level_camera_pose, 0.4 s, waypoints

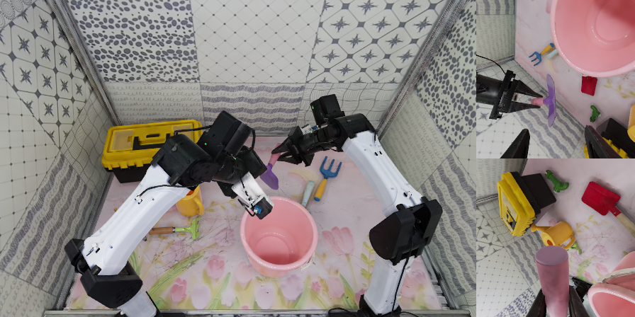R 118 613 512, -73 66 18, 54 72 -44, 24. L 40 534 376, 52 77 38, -70 63 -33, 59. Camera 889, 0 78 63, 100 0 0
R530653378427566518554572456024 L510633344552577538430563467059

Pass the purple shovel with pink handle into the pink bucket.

R530653378427566518554572456000 L515635347554574540433567468058
